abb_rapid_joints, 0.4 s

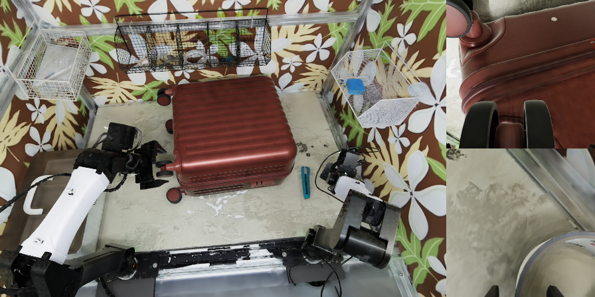R joints -29 75 27 -4 7 9, 265 -463 45, 47 -38 -79, -63 -78 0, 31. L joints -16 70 64 -55 24 -110, 261 159 210, 30 -51 -81, 95 5 32, 90. Camera -112 -14 888, 53 -3 -85, -7 -100 -2
T_ROB_R: MoveAbsJ [-28.6,75.3,27.3,-3.8,7.0,8.8], vmax, fine, tool0;
T_ROB_R: g_MoveTo 31.3;
T_ROB_L: MoveAbsJ [-16.4,70.1,64.5,-55.1,24.2,-109.9], vmax, fine, tool0;
T_ROB_L: g_MoveTo 90.0;

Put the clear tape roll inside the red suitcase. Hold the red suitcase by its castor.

T_ROB_R: MoveAbsJ [-28.5,78.5,27.5,-0.7,6.9,8.4], vmax, fine, tool0;
T_ROB_R: g_MoveTo 0.0;
T_ROB_L: MoveAbsJ [-16.8,70.5,63.1,-54.1,22.9,-110.9], vmax, fine, tool0;
T_ROB_L: g_MoveTo 48.6;
